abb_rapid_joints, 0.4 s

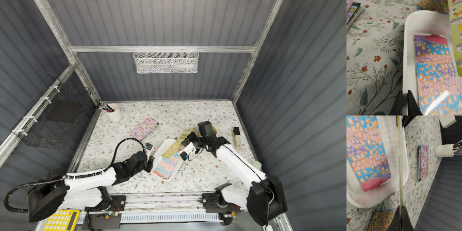R joints 21 68 46 -27 -30 -109, 262 -112 158, 34 67 -66, 47 48 74, 2. L joints -55 70 24 4 -14 -20, 216 69 66, 61 -45 -65, -52 -85 10, 6. Camera -126 -47 876, 64 -1 -77, -2 -100 0
T_ROB_R: MoveAbsJ [20.9,68.0,46.1,-27.3,-30.2,-109.2], vmax, fine, tool0;
T_ROB_R: g_MoveTo 2.1;
T_ROB_L: MoveAbsJ [-54.9,69.7,23.6,4.1,-13.8,-19.6], vmax, fine, tool0;
T_ROB_L: g_MoveTo 6.3;

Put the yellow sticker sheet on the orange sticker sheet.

T_ROB_R: MoveAbsJ [9.4,69.0,42.5,-20.4,-33.6,-111.6], vmax, fine, tool0;
T_ROB_R: g_MoveTo 0.0;
T_ROB_L: g_MoveTo 0.0;
